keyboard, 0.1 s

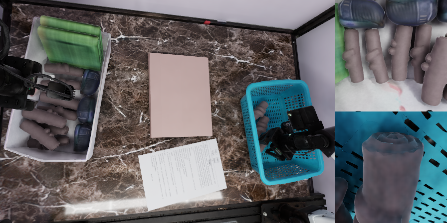R 523 666 -26, -14 98 -13, 70 0 -72, 51. L -211 527 122, 10 99 11, -14 13 -98, 57. Camera 702, 22 97 14, 98 -22 0

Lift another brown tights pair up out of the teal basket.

R> f1 x1 L> d1 r2 w1
